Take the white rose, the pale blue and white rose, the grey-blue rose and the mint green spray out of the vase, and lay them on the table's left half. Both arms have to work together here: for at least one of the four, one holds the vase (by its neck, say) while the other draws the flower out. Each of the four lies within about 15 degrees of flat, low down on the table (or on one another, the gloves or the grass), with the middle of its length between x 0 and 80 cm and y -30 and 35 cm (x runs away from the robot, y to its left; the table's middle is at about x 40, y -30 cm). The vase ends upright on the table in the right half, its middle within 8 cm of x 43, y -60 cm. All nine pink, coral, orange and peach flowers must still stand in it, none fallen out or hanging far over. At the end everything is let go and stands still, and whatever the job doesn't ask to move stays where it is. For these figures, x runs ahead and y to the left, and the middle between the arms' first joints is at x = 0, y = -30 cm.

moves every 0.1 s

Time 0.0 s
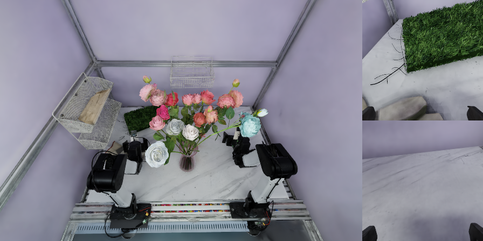C551 R584703387502532595599509495093 L425702374470537588595513527094

R489496491500500498500
R479491482501499496500
R463483465502498492500
R455473454505498489500
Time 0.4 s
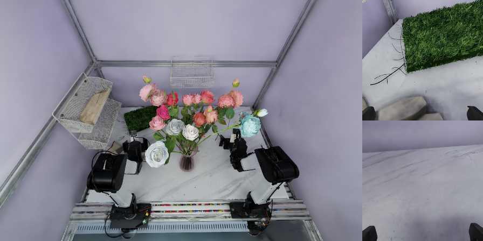C551 R575702379499533594600505500093 L425702374470537588595513527094

R456469444507499488500
R463473439507500487500
R470478436507500488500
R473480435508499488500
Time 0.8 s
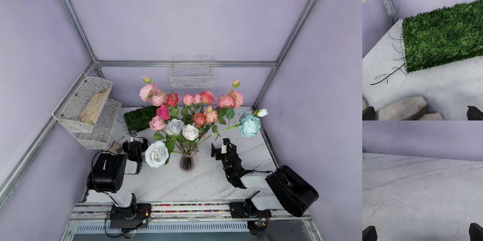C551 R556692359490524597599494511093 L425702374470537588595513527094

R473480437509496490500
R472478439509493492500
R470478444509489492500
R467478448509485490500
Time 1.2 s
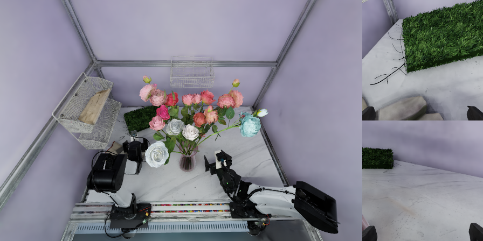C551 R541683338473513595595488529093 L425702374470537588595513527094

R465488457507483496500
R461495464504482503500
R463499475502483510500
R464494480501484516500
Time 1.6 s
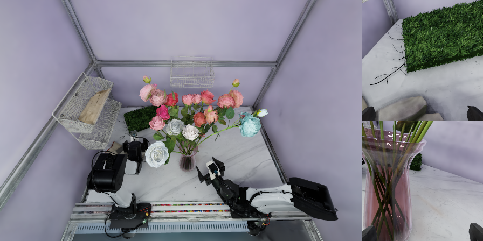C551 R529684327455512588587484547093 L425702374470537588595513527094

R470490489501486517500
R474483494501488520500
R480483500502492517500
R484485504502494514500
